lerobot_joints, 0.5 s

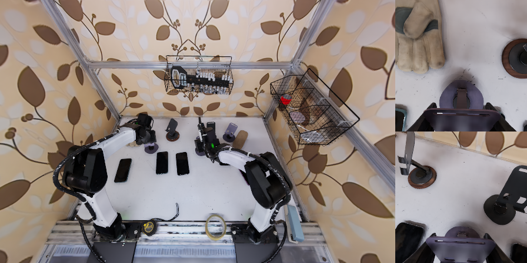R joints 30 105 63 2 6 4, 437 -70 114, 72 30 -62, 39 -92 0, 57. L joints -13 109 81 -39 -13 -23, 450 245 105, 45 13 -88, 24 -97 -2, 57. Camera -59 -56 801, 64 1 -77, 1 -100 0
{"right_j1.pos": 30.0, "right_j2.pos": 105.0, "right_j3.pos": 63.2, "right_j4.pos": 2.4, "right_j5.pos": 6.3, "right_j6.pos": 3.9, "right_grip.pos": 61, "left_j1.pos": -13.2, "left_j2.pos": 109.3, "left_j3.pos": 81.3, "left_j4.pos": -38.6, "left_j5.pos": -13.0, "left_j6.pos": -22.9, "left_grip.pos": 61}

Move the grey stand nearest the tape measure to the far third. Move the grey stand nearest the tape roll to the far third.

{"right_j1.pos": 29.1, "right_j2.pos": 130.0, "right_j3.pos": 100.6, "right_j4.pos": -9.7, "right_j5.pos": 5.6, "right_j6.pos": 3.4, "right_grip.pos": 48, "left_j1.pos": -10.7, "left_j2.pos": 132.5, "left_j3.pos": 117.2, "left_j4.pos": -51.4, "left_j5.pos": -13.7, "left_j6.pos": -26.0, "left_grip.pos": 47}
